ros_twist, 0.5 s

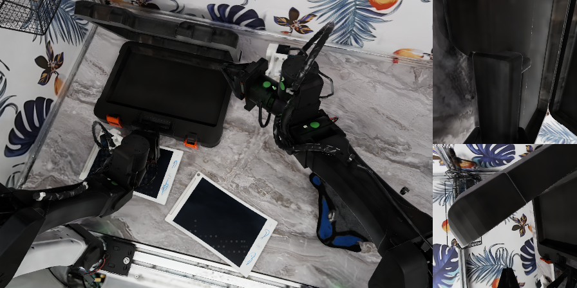R 437 70 248, 49 84 -22, -11 -19 -98, 0. L 332 242 45, 85 4 -52, 52 -1 85, 30. Camera 93 9 752, 32 8 -94, 23 -97 0

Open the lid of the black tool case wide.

right_twist: {linear: {x: -0.002, y: -0.001, z: -0.023}, angular: {x: -0.04, y: 0.04, z: 0.00}}
right_gripper: {position: 0.000}
left_twist: {linear: {x: 0.001, y: 0.000, z: 0.000}, angular: {x: 0.00, y: 0.00, z: 0.01}}
left_gripper: {position: 0.020}
